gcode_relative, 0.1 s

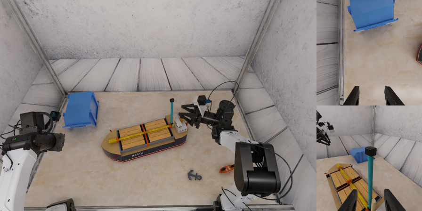R 381 -168 240, 40 92 -3, 92 -40 1, 43. L 261 372 202, 53 14 -83, -5 -98 -19, 36. Camera -136 -49 865, 66 -1 -75, -2 -100 -1

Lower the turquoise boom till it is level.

T1 G91 G1 X4.0 Y9.0 Z-0.2 A0.0 B0.0 C0.0 S42.9
T2 G91 G1 X0.0 Y0.0 Z0.0 A0.0 B0.0 C0.0 S36.5
